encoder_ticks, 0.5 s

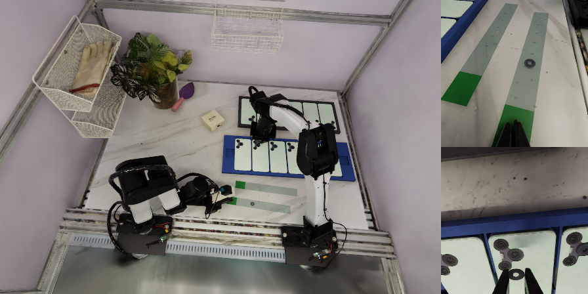R joints 25 125 102 -67 0 31, 377 -120 53, 0 0 -100, -8 -100 0, 13. L joints -60 100 9 60 17 11, 117 -3 14, 16 -86 -49, -98 -18 -1, 3. Camera -158 34 919, 49 1 -87, 7 -100 2
2336,3468,3208,1287,2050,2398,13,1361,3191,2155,2730,2238,2169,3

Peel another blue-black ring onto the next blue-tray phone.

2336,3476,3158,1348,2049,2397,6,1363,3183,2157,2701,2239,2170,4
